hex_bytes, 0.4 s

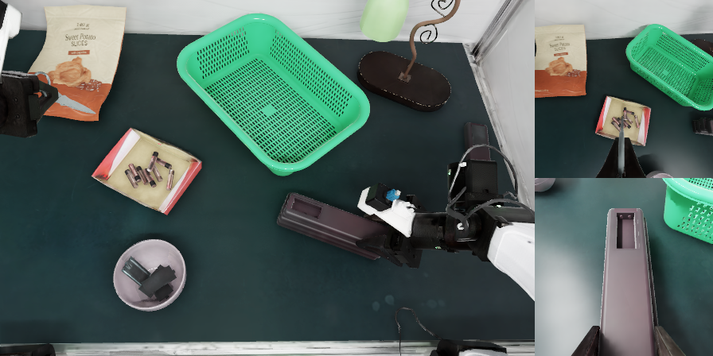R 209 654 245, -67 70 25, 37 1 93, 47. L -266 425 339, 28 66 69, 96 -16 -24, 4. Camera 728, 4 88 47, 100 -5 0

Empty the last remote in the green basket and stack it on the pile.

7D080384180180F7FCFF6800800800800800800FFF
